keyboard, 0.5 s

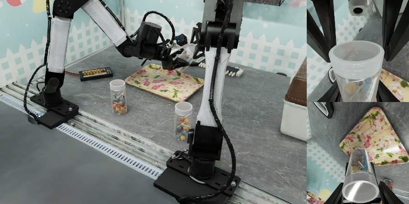R 155 444 1041, -44 80 41, 11 50 -86, 55. L 121 490 1063, 88 33 33, 11 53 -84, 52. Camera 629, 0 55 84, 100 0 0

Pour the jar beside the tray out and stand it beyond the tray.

R> d9 r16 s11 i16 q32 l17 x15 L> a2 r1 w1 j1 x12
